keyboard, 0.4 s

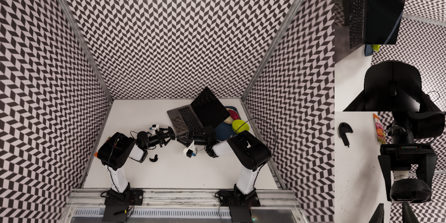R 48 753 399, -98 14 17, -10 -97 21, 22. L 3 735 424, 91 2 42, -7 -98 19, 58. Camera 874, -2 78 63, 100 3 0

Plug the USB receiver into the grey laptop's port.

R> r1 x1 L> x40
